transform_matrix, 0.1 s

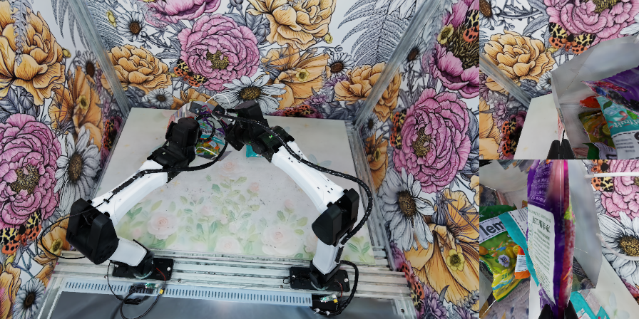R 399 34 311, 65 49 -58, 75 -54 37, 9. L 421 196 310, 93 24 -27, 9 -87 -48, 3. Camera -174 -12 980, 56 1 -83, 5 -100 3
right matrix: 0.134 0.751 0.646 0.399 0.679 -0.545 0.493 0.034 0.722 0.372 -0.583 0.311; gripper: 0.009
left matrix: 0.354 0.089 0.931 0.421 -0.424 -0.872 0.244 0.196 0.834 -0.481 -0.271 0.310; gripper: 0.003

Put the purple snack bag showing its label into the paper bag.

right matrix: 0.101 0.775 0.624 0.411 0.690 -0.506 0.517 0.042 0.717 0.378 -0.586 0.309; gripper: 0.004
left matrix: 0.348 0.100 0.932 0.420 -0.414 -0.875 0.249 0.198 0.841 -0.473 -0.263 0.314; gripper: 0.000
